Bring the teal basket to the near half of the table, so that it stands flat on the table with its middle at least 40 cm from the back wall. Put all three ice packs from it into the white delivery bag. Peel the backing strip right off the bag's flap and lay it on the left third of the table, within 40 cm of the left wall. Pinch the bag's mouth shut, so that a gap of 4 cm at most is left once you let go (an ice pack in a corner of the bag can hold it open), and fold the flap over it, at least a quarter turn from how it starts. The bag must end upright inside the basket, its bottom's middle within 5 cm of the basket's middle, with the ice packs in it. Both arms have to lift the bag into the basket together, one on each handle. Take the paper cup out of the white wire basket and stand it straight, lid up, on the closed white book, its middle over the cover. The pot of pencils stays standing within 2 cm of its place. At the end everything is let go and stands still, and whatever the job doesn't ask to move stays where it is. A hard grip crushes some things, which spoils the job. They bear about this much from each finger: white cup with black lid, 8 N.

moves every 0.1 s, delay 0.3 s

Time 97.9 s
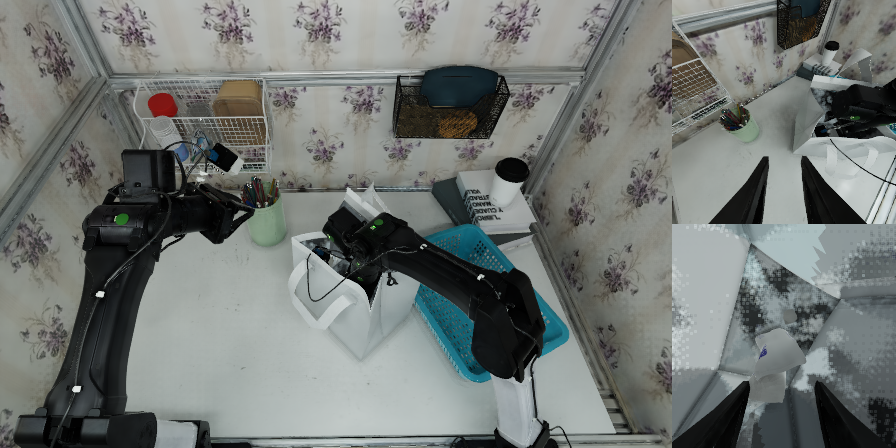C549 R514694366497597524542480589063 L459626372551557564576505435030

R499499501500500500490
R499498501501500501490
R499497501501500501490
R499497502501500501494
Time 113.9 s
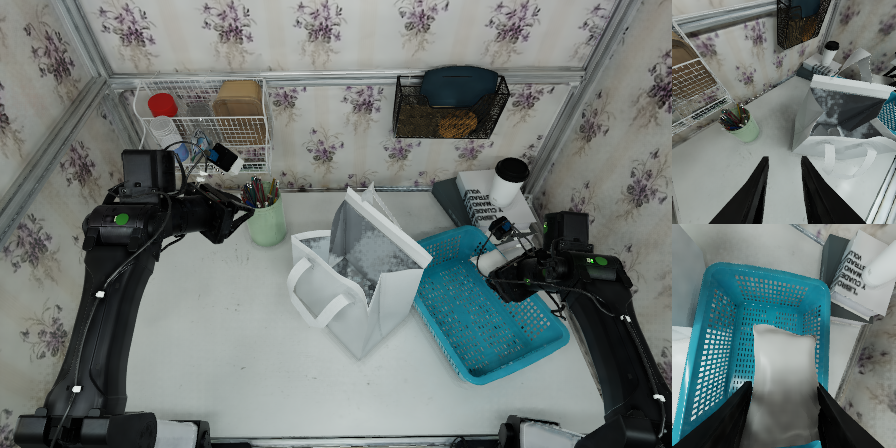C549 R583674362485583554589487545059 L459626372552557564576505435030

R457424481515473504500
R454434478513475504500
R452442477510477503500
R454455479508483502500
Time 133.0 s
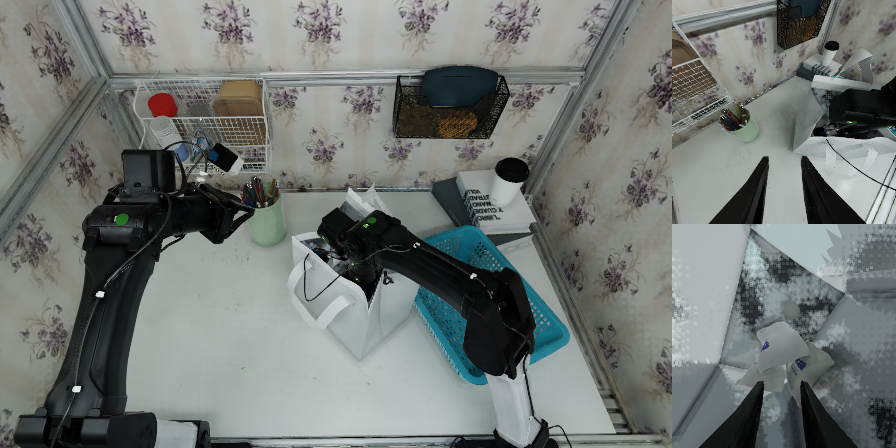C549 R514694365503598522543479588036 L459626372552557564576504435028

R499465502505496507500 L500499500485488483500
R497462503506496509500 L500500500484488482500
R494457502507498512500 L500499500484487481500
R492451501508501515500 L499499500484487481500
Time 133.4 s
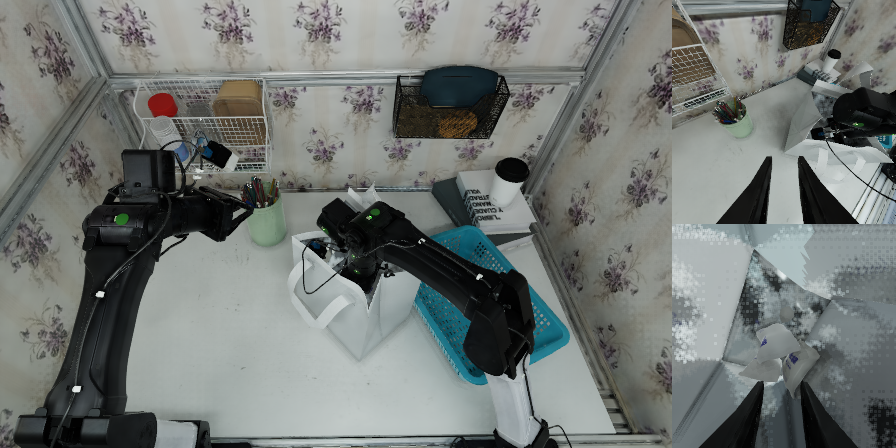C549 R513687366500597525541478588036 L459626372552557564581490442023

R495449497507508515500 L499499500484487481500
R497450495506515514500 L499499500484487481500
R503453492508515509500 L499499501484487482500
R508456490512512505500 L499500501484487482500
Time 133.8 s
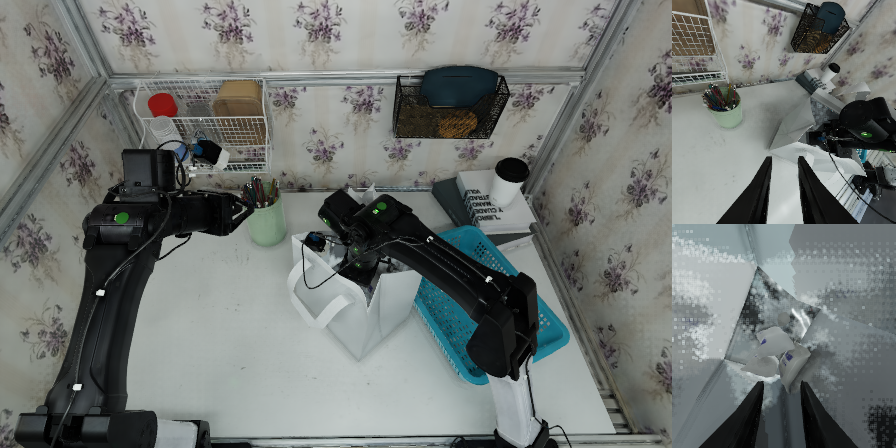C549 R511680367494596528540476588036 L458626372554557562584469456023

R510454485513507506500 L499500501484487482500
R511448482514503509500 L499499501484487482500
R509445480512501514500 L500499501485487482500
R505445480510500518500 L501499501486488483500
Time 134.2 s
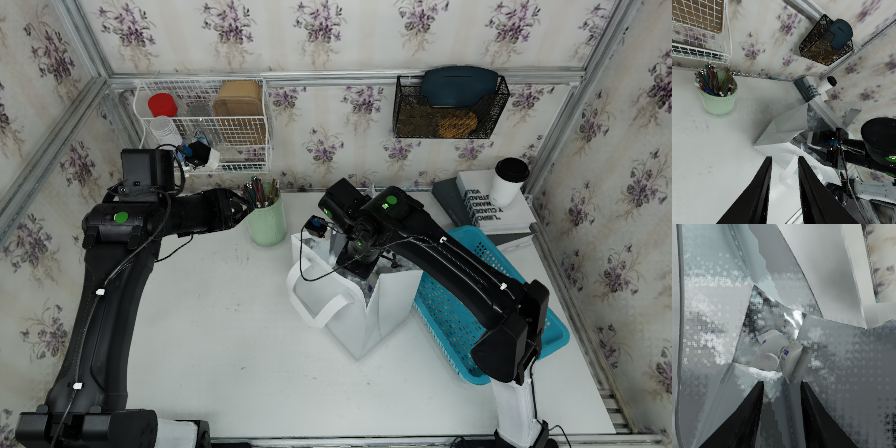C549 R510670365491593536550473582036 L458627372555557561582450472023

R500457485508499517500 L500499502489491486500
R504465482506500519500 L502500502489491487500
R509470477505500522500 L503500503489490486500
R519475473504503523500 L504500504489490486500
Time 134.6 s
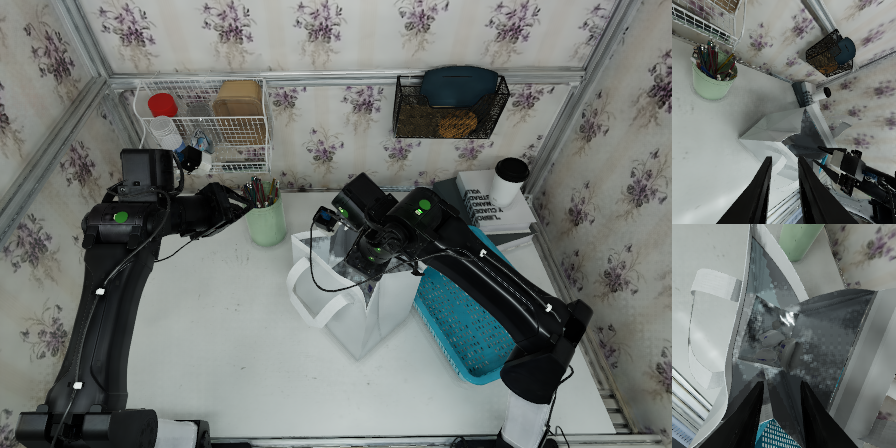C549 R512655359482587545553470579036 L458627372557557560576435490023

R525473473505505525500 L504501504489490486500
R523476480505506524500 L504502504491492489500
R524481483504507524500 L506503504491492489500
R525486485503507524500 L508503504491492489500
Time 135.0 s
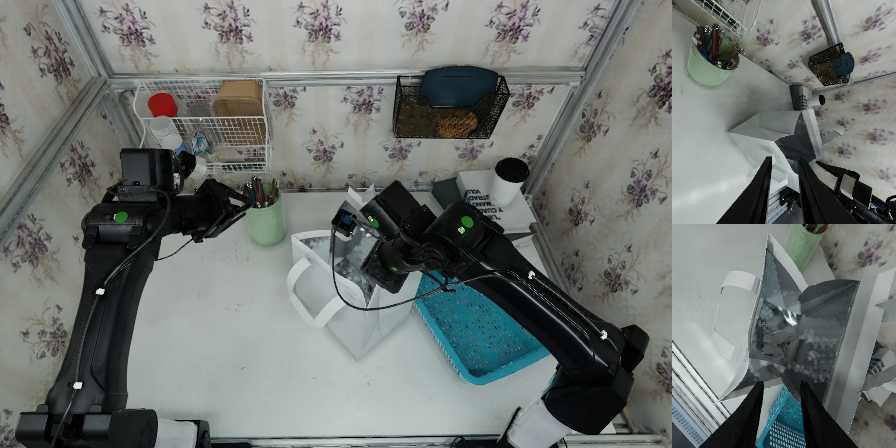C549 R518650351472583547556475579036 L458627373558556559567426504023

R521488487503506521500 L507504505492493491500
R520489489503506523506 L508503506492492491500
R518490492502507526506 L510503507492491491500
R518497496500507529518 L516506510492491491500
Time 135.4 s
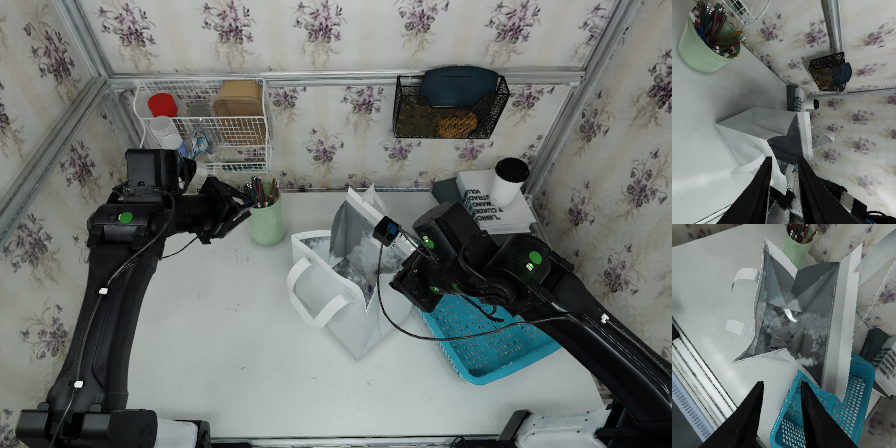C549 R528648343461577551564483575036 L460627373560555558558420515023

R515498498500506531515 L521507512492492492500
R510497502501505533522 L528508515495493495500
R505498504501504533514 L533508519497494497500
R498492505503501526507 L523508517499494499500
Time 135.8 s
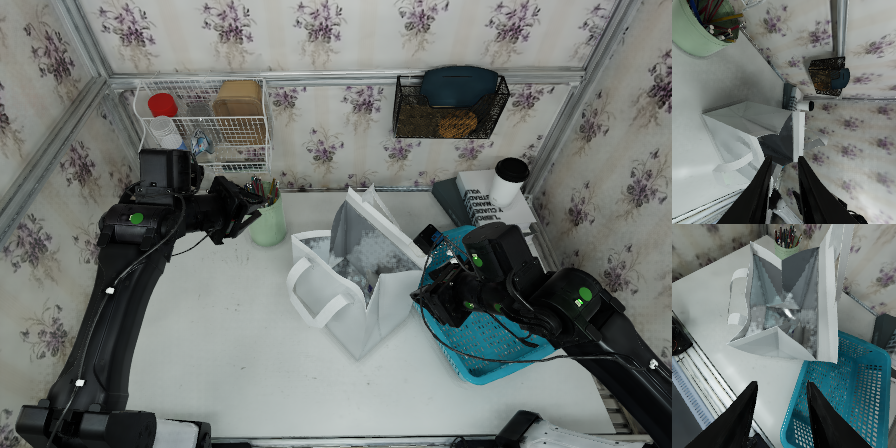C549 R537649340453570553573498568052 L465628374562554557550417524023

R497491505504500526520 L523509519499494500500
R500491506504501527520 L526508520500494500500
R502492505504501523510 L521506518501495500500
R499488503505499519500 L524505517501496500500
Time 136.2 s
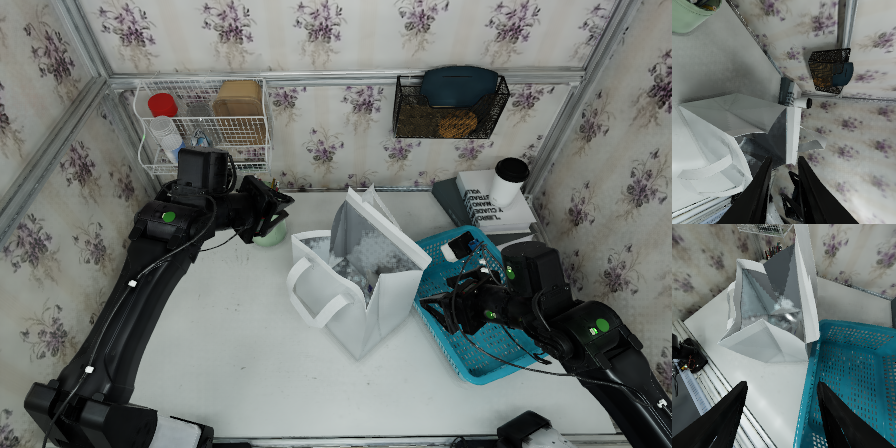C549 R542653341442560555577518561074 L476630376563554556547416528023

R495484502507497516500 L522500517502495500500
R496487502506498514500 L522499518503495500500
R498489501505499510500 L516497515503496500500
R497487501506499508500 L512496513503496500500
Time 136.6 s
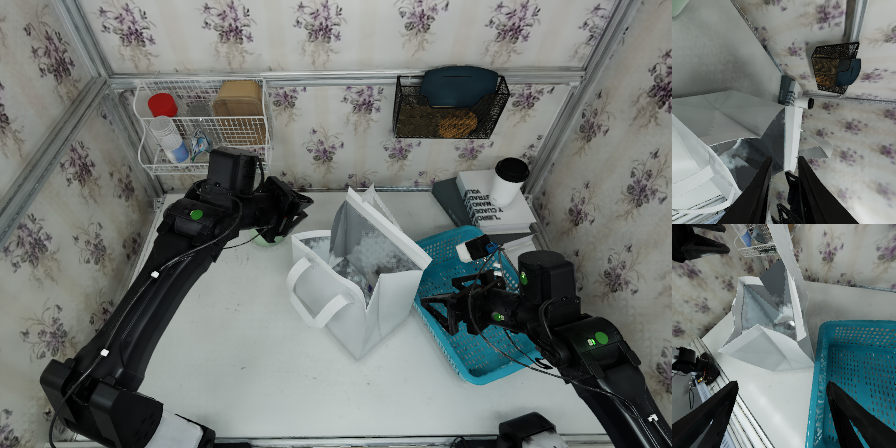C549 R543655342435551557575532557088 L484633378562556555547417530023

R497487501506499506500 L510494512503496499500
R498489501506499505500 L510494512503496499500
R499490501506499504500 L511496511503497500500
R499491500505499504500 L510497511502497500500
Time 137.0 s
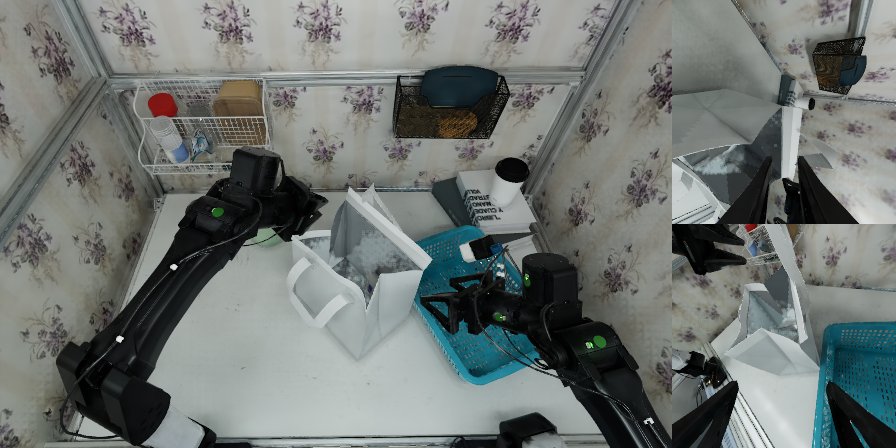C549 R543654343432546557573537557088 L491635381561556556548418531023

R499491500505499504500 L508496511503497500500
R499493501503499503500 L508496511503497500500
R499497501 L508496510503498500500
L506495509502498499500
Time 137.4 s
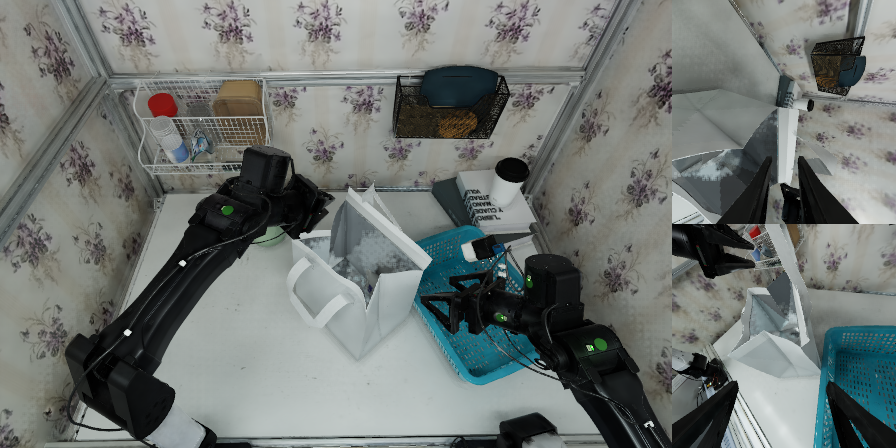C549 R543653343430543558572537559088 L494635382561556556547417531023

L503496508502498499500
R501502500 L501496508502497500500
L501495507503498500500
L501496507502498500500
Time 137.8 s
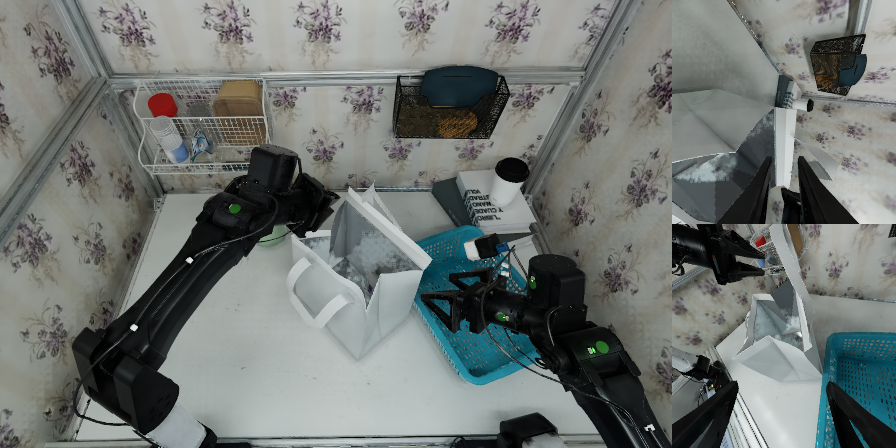C549 R542651343429540558570537561088 L496635383561556556547417531023

L501496506
L501497506
L500498503
L500499502
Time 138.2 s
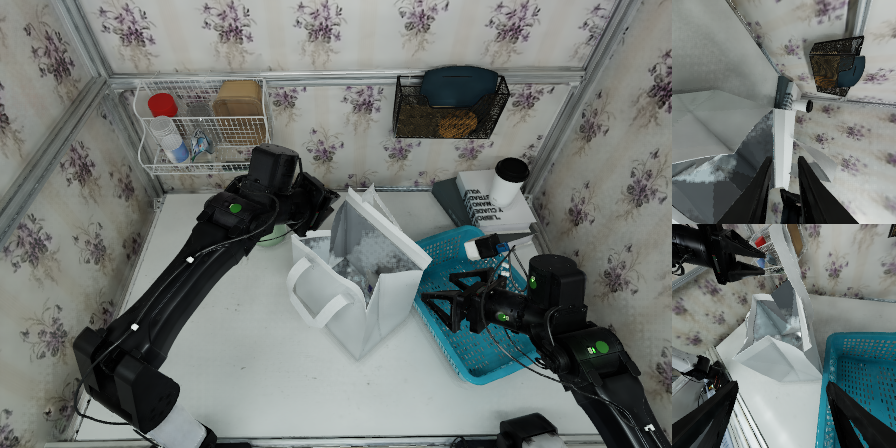C549 R543651343429540558570537560088 L497635383561555557547417530023

hold
hold
hold
L502510503
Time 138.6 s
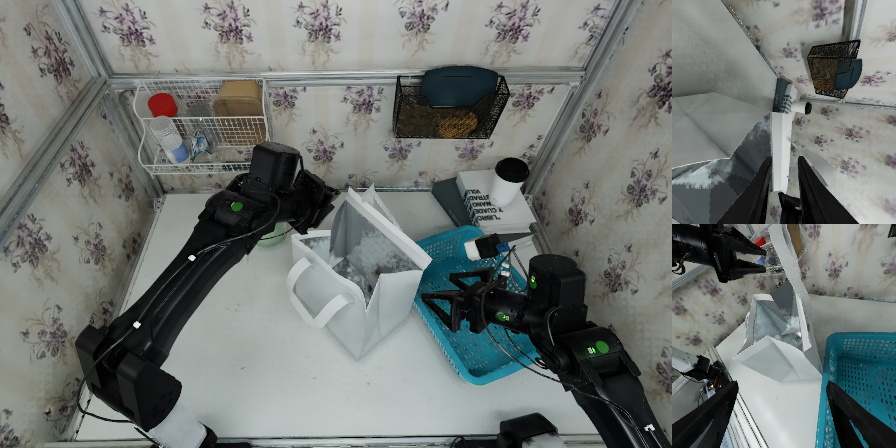C549 R543651343429540558570537560088 L497634385560555559547417530023

L504520507500502500500
L507528510
L508535511499503501500
L511530511499503501500
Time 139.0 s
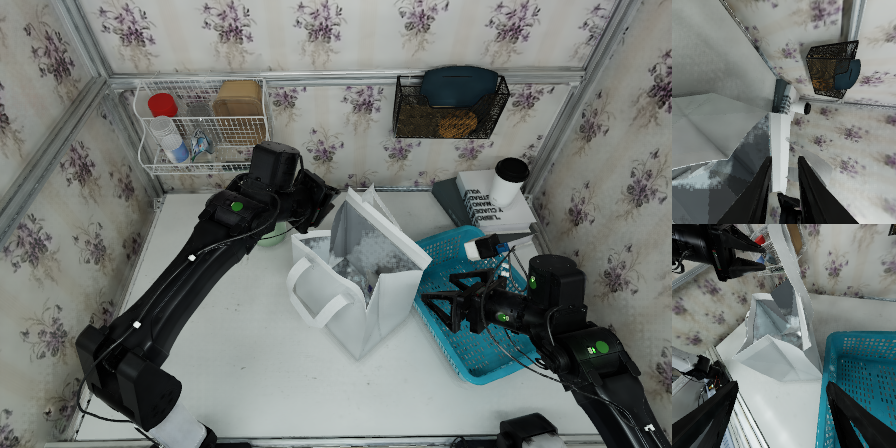C549 R543651343429540558570538560088 L497634385560554559546416529023

L512522511500503500500
L514513510501503500500
L515510509500503500500
L514507508
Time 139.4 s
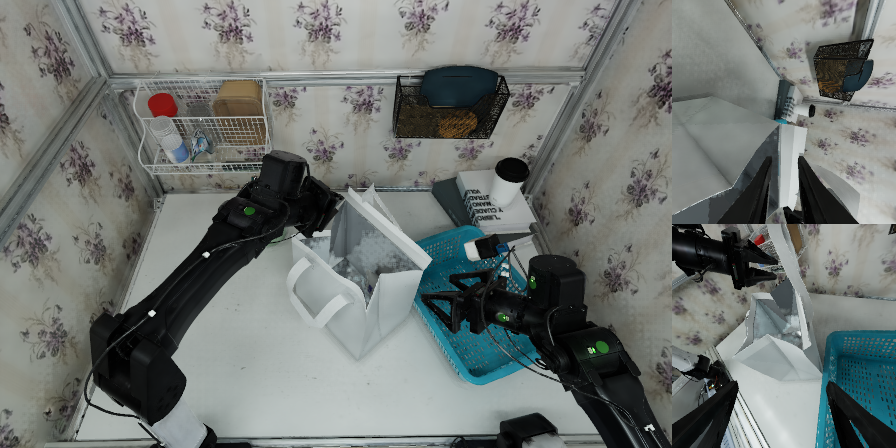C549 R543651343429540558571538560088 L499642389560555559547417530023

L512503508
L508499505
L506498504
L506499504
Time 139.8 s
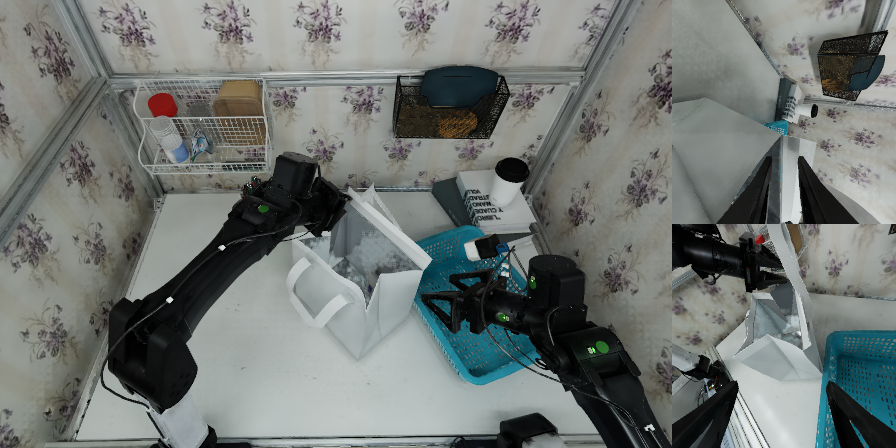C549 R543651343429540558571538560088 L503646392561555557547417530023

L506500504
L506502504
L506503504
L505503504
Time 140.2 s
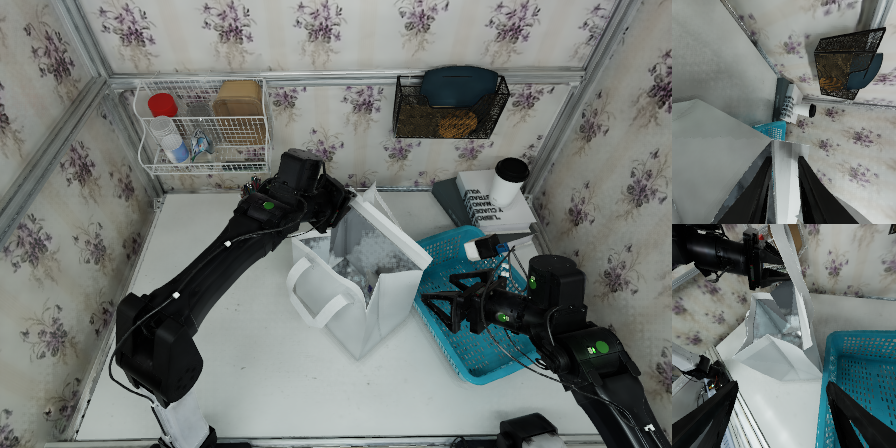C549 R543651343429540558571538560088 L506645394562554557547416528023

L503503502
L502503501
L501503500
L501503500
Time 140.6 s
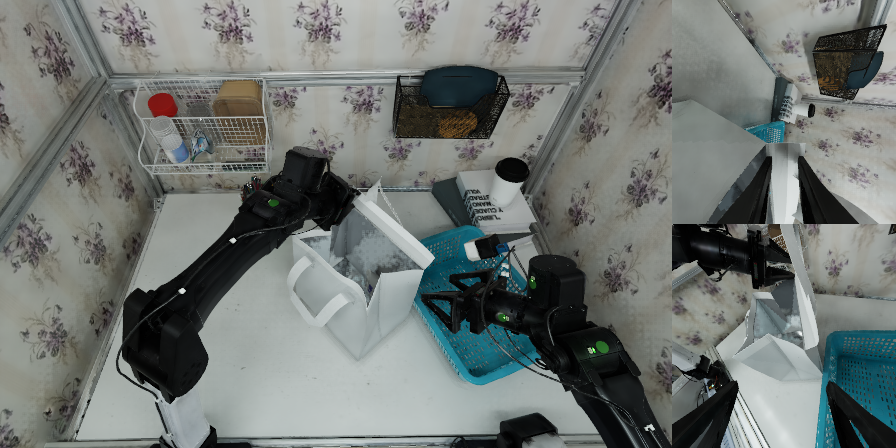C549 R543651343429540558571538560088 L508645395562554557547416528023

L500504500
L500504500
L500504500
L500504500
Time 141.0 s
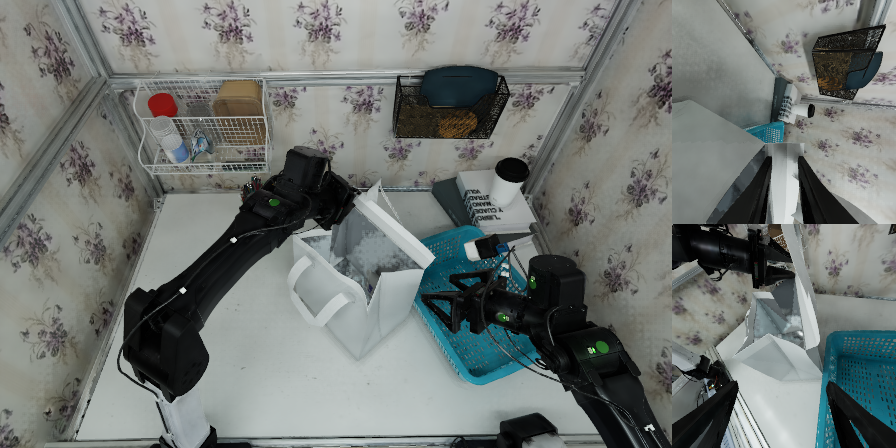C549 R543651343429540558571538560088 L508645396562554557547416528023

L500504500
L500503499
L500503499
L500502499
L500502499
L500502499
L500502499
hold
L500502499
hold
L500502499
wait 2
L499501500
L499501500500500500492
L499501500500500500492
L499501500500500500495
hold
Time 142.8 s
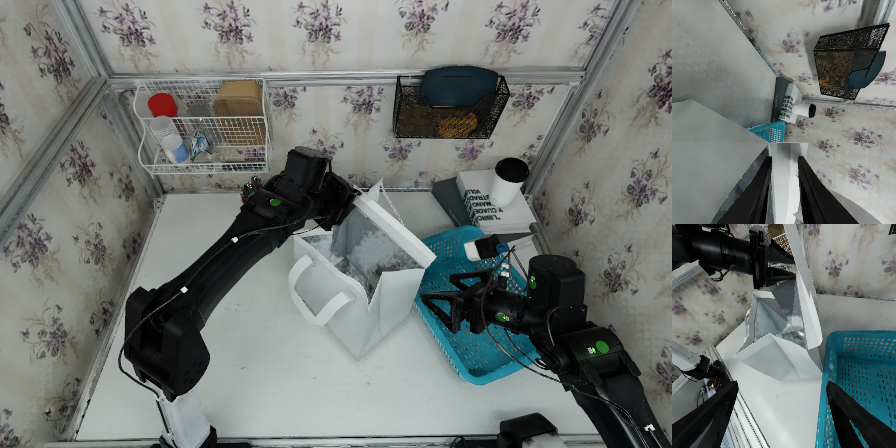C549 R543651343429540558571538560088 L508645396562554557547417528022

hold
hold
L500501500500500500494
L500500500501500500494
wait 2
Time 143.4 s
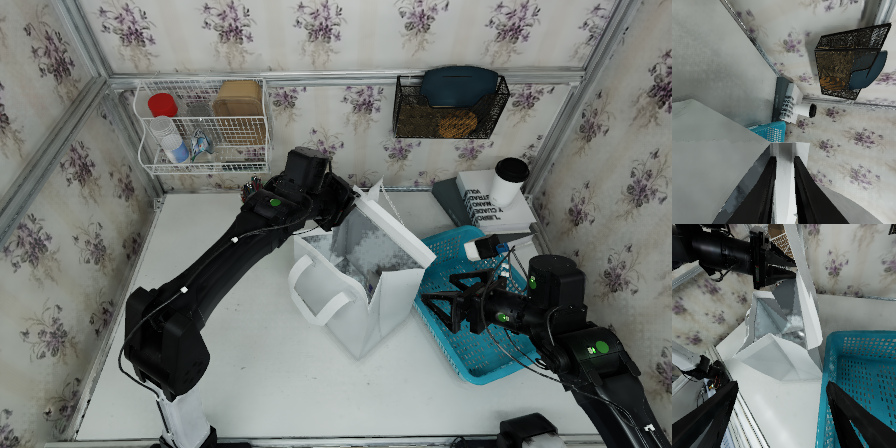C549 R543651343429540558571538560088 L508646396562555557547417529014

hold
hold
hold
hold
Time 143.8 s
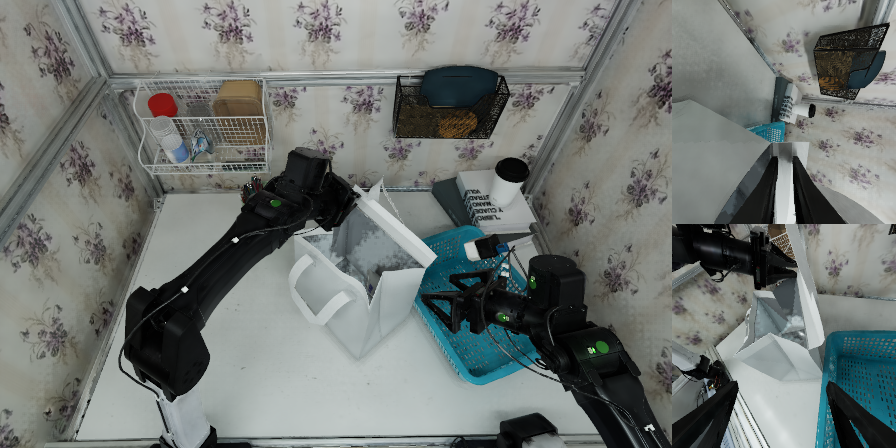C549 R543651343429540558571538560088 L508646396562554557547416528013

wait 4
L499498498
L498495498
L497493497
L497490496
L496487496
L496484496
L495479495
L495473494
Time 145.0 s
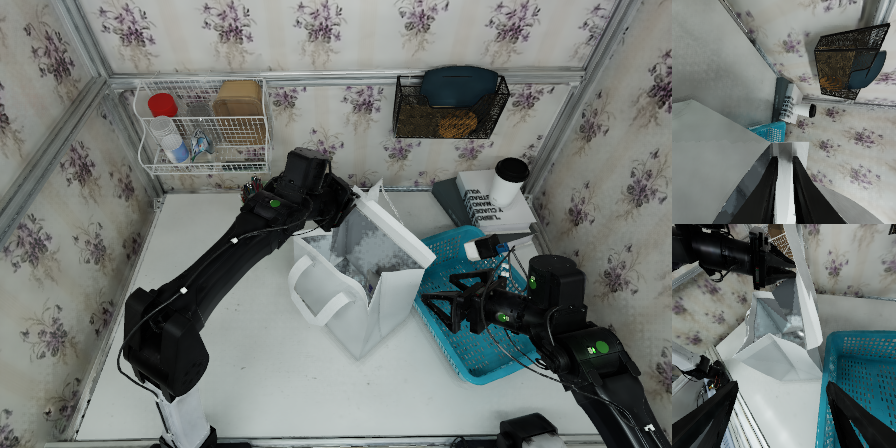C549 R543651343429540558571538560088 L508646395561555557548417528013

L494468493
L493463493503501497500
L492459493504501496500
L491457493504501496500
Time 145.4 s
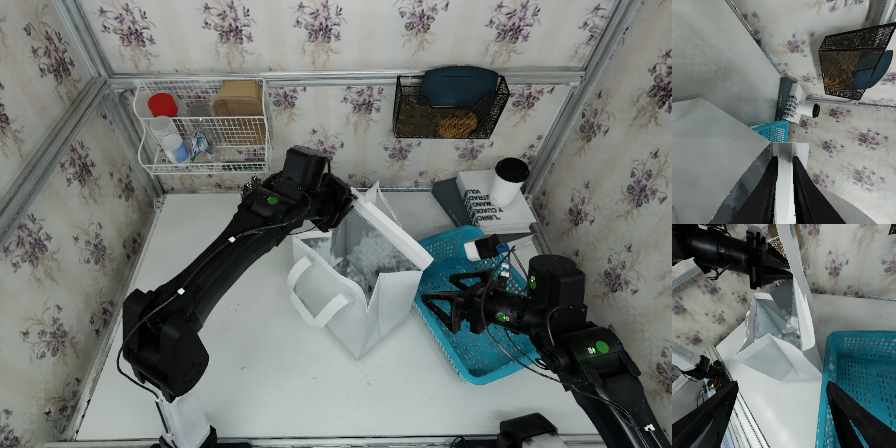C549 R543651343429540558571538560088 L506645394560558555550419531013

L492462495505500496500
L494468497505500496500
L497475498505500497500
L498477499505500497500
